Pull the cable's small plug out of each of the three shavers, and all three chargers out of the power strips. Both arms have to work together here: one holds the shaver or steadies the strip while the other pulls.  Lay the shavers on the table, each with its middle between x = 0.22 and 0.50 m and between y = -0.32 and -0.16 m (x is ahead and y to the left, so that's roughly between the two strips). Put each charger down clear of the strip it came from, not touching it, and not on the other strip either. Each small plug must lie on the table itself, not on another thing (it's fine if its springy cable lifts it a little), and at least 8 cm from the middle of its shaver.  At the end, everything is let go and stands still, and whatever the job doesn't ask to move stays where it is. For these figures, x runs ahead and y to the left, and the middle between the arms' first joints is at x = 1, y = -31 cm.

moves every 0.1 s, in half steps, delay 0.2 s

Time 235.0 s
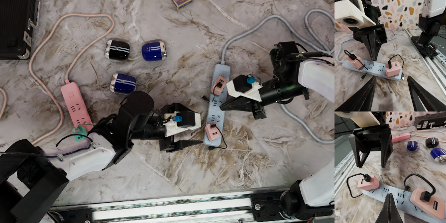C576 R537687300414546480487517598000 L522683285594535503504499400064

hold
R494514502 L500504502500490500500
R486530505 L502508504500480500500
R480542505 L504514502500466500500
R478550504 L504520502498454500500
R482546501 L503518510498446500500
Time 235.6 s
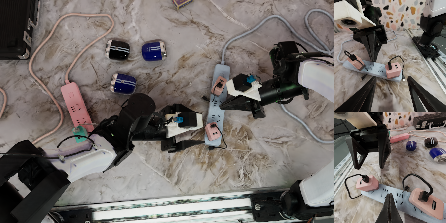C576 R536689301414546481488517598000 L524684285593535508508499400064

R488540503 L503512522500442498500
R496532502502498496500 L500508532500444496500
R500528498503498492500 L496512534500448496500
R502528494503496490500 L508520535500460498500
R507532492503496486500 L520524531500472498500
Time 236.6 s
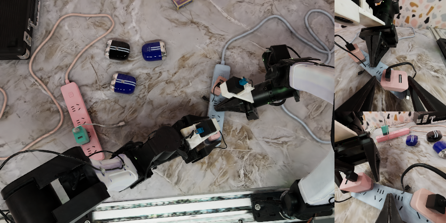C576 R535695301414547481488518598000 L534692287585537538541500409064

R532580478499490460500 L497496508500494496500
R536586478499490458500 L500496506500494496500
R540592477499490454500 L500496504500494496500
R542596475499488452500 L500498502
R546602473499488450500 L500500500
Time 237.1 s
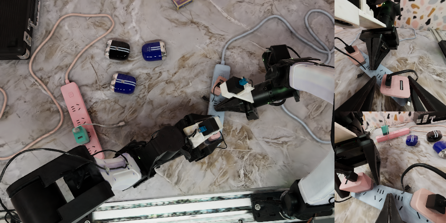C576 R535695301414547481488518598000 L534691287585536539542499409064

R548604473500488448500 L500502498
R548604473500488448500 L500504498
R546604473500488448500 L500504496
R546604473500488448500 L498504498500498500460
R548604473498488448500 L498504498500498500460
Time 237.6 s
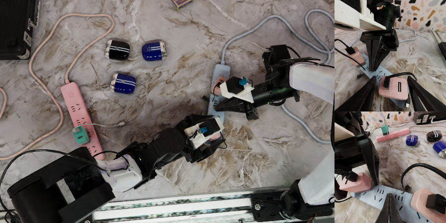C576 R535695301414547481488518598000 L535691287585535540543499410064

R548604473500488448500 L498504498500498500460
R548604473500488448500 L498504500500498500460
R548604473500488448500 L498504500500498500460
R546604473498488448500 L498504500500500500460
R548604473500488448500 L498504500
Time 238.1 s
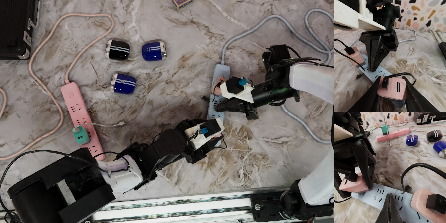C576 R535695301414547481488518598000 L535690287584535540543499410042

R548604473500488448500 L498504498
R548604473500488448500 L498504498
R548604473498488448500 L498504498
R548604473498488448500 L498504500
R548604473500488448500 L498504498
R548604473500488448500 L498504498
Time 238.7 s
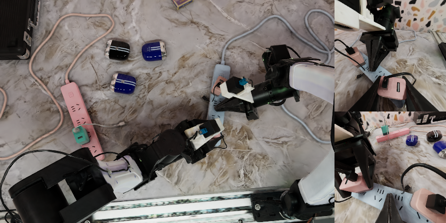C576 R535695301414547481488518598000 L535690287585535541543499410042

R548604473498488448500 L498504498
R548604473498488448500 L498504500
R548604473500488448500 L498504500
R548604473500488448500 L498504500
R548604473500488448500 L498504500
R548604473498488448500 L498504500
R548604473498488448500 L498504500
R548604473500488448500 L498504500
R548604473500488448500 L498504500
R548604473498488448500 L498504498
R548604473498488448500
R548604473500488448500 L498504498
R548604473500488448500 L498504500
R546604473500488448500 L498504500
R548604473498488448500 L506478506508500495490
R548604473500488448500 L511452511517500487490
R548604473500488448500 L515430515523500482490
R548604473500488448500 L521408519530500476490
R548604473498488448500 L521402519530500474490
R548604473498488448500 L523394522532500470490
R548604473500488448500 L523392522532500470490
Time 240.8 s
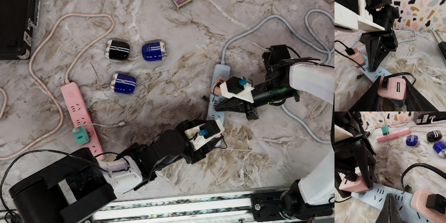C576 R535695301414547481488518598000 L535690286585534540543501410042

R548604473500488448500 L523392520532500470490
R548604473500488448500 L525390520532500470490
R548604473500488448500 L525388520532500468490
R548604473500488448500 L525388520532500468490
R548604473498488448500 L525386520532500468490
R548604473500488448500 L525384520532500468490
R548604473500488448500 L525384522532500466490
R548604473500488448500 L525384522532500466490
R548604473500488448500 L525384520532500466490
R548604473500488448500 L525384520532500466490
R548604473500488448500 L525384520532500466490
R548604473498488448500 L525384520532500466490
R548604473498488448500 L525386520530500468490
R548604473500488448500 L525386520530500466490
R548604473500488448500 L525388520528498466490
R548604473500488448500 L523388520526498466490
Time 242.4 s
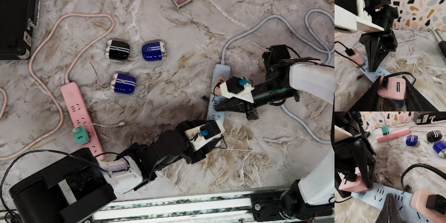C576 R535695301414547481488518598000 L535690286585534540542503409042

R548606473500488448500 L523390520524498466490
R548604473500488446500 L523392520524498466490
R548606473500488446500 L523392520522498465490
R548606473500488446500 L523396518520496465490
R548606471500488446500 L523396518520498465490
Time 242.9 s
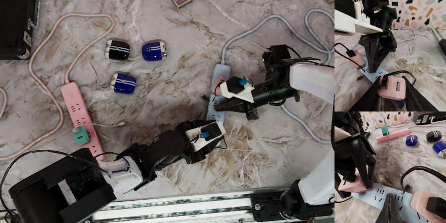C576 R535695301414547481488518598000 L535690286585534540541506409042

R548606471500488446500 L521398517521498463490
R548606471500488446500 L521398517521498463490
R548606471500488446500 L521400517519498463490
R548608471500488446500 L521400517519498461490
R548608471500488446500 L521402515521498461490
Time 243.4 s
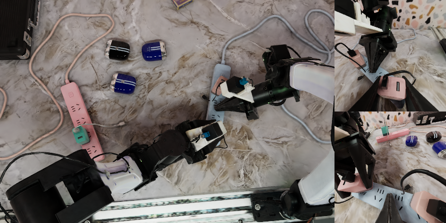C576 R535695302414547481489518598000 L535689286584535541541507409042

R548608471500486446500 L521404515521498461490
R546604469498488448500 L494516496496500494490
R546604469498488448500 L479688481465504542490
R546604469498488448500 L485756483454506563490
R546604469498488448500 L487738485456506561490
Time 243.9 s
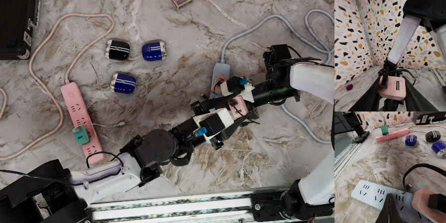C576 R535695302414547482489517598000 L540646291587483546548514413041

R546604469498488448500 L489688487463504550490
R546604469498488448500 L491634489471504538490
R546604469498488448500 L495588490480502527490
R546604469498488448500 L497560492487502519490
R544604469498486448500 L496542496491502513490
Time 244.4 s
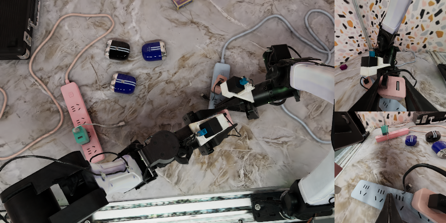C576 R535695302414547482489517598000 L539670290589508546545509411041

R546604469498488448500 L498530496495502510490
R546604469498488448500 L498518498497500508490
R546604469498488448500 L498506500
R546604469498488448500
R546604469498488448500 L500494500
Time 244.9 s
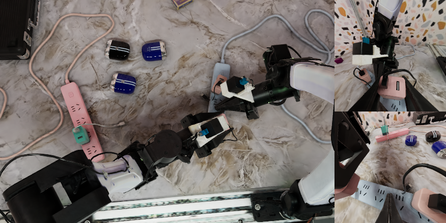C576 R535695302414547482489517598000 L538676289588516544544508410041

R546604469498488448500 L500492502
R546604469498488448500 L500492502
R546604469498488448500 L500492500
R546604469498488448500 L500492500
R546604469498488448500 L502492500
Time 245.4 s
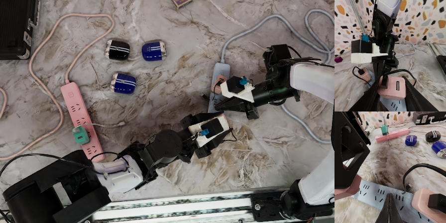C576 R535695302414547482489517598000 L538677289588517544543508410041

R546604469498488448500 L502492500
R546604469498488448500 L502492500
R546604469498488448500 L502492500
R544604469498486448500 L502492500
R536580476497490460500 L496496496500502504490
R525556484498494472500 L489500489497504514490
R511530491497496484500 L479508483492506526490
R498502496498500498500 L472514476489508537490
R498504496 L475520480490506531490
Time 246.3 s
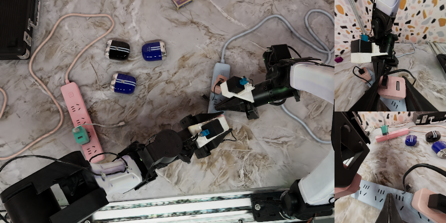C576 R535695302414547482489517598000 L537676288588520544543510410041

R504490496503500488500 L471538478485508541490
R510472497507500480500 L468550474483510547490
R527460492516500469500 L462548469480510553490
R543456487521500461500 L462532471482512553490
R562470474521502455500 L462526471482512553490
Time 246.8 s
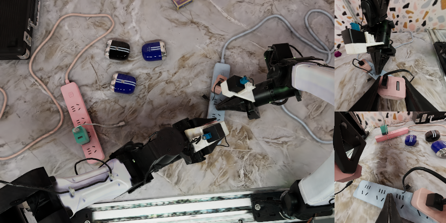C576 R536691302416552484490516598000 L532680284582542538536513408041

R579490463517504451500 L458532467482512557490
R589502454515504449500 L452540463480512559490
R593506452518502447500 L449542460480512559490
R593506454518500447500 L447538460480512559490
R593504456519500449500 L447534458482512559490
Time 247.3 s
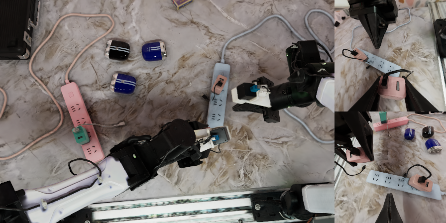C576 R548683297430571495496503600000 L526683280568568529526515405041

R568510469513498461500 L447532458482512559490
R542514479506496472500 L443538456482510561490
R523518488501494482500 L437546458480510565490
R517518493501496486500 L433550455477510567490
R512516495501496488500 L431548455477510567490
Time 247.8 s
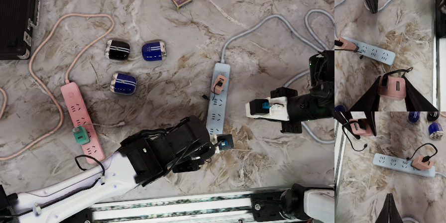C576 R558682292443582502498496600000 L521685275547586519515513402041

R512514495501496490500 L429542455479510567490
R508510499503496492500 L429540455479510567490
R506506500 L431538459480510565490
R502504502 L440528468485506551490
L446528472487504545490
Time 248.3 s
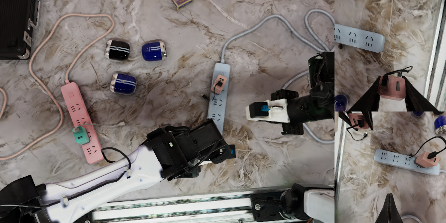C576 R559683291447585501496496600000 L515691270518598508505507400041

R500500504 L451528477487504541490
R500498504 L461528481487504537490
L463528483488504535490
L465518484490504529490
L467514484492504528490
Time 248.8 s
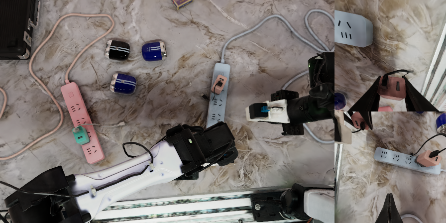C576 R560684292448585501496496600000 L512696268502600504502504400041

L471516484492504528490
L471520484490504529490
L471520486490502527490
L467514486492502526490
L467506484493500522490
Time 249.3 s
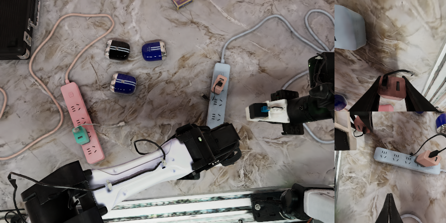C576 R560684292448585502496495600000 L511699268495600502500502400041

L471502484493500520490
L473502486493500518490
L473502486493500518518
L473504486495500516518
L475502488495500514516
